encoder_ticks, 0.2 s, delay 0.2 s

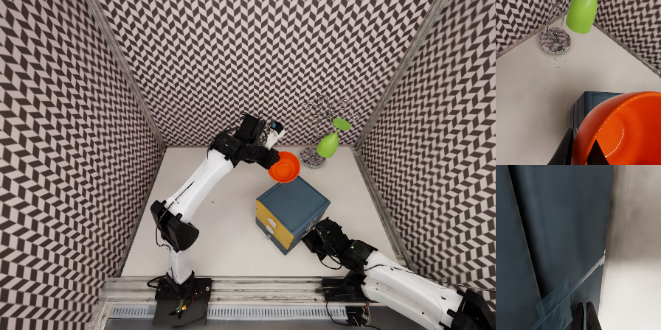R joints 40 44 16 -23 -1 90, 169 -159 59, 45 41 -79, -61 -51 -61, 0. L joints -38 108 123 -59 17 1, 364 -34 337, 36 -65 -66, -75 -62 20, 11. Camera -113 55 889, 63 2 -78, 1 -100 -2
2508,2549,2225,1784,2039,3073,0,1615,3278,3450,1382,2237,2056,11

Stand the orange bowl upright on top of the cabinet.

2508,2552,2234,1833,2053,3077,0,1615,3278,3450,1382,2237,2056,4
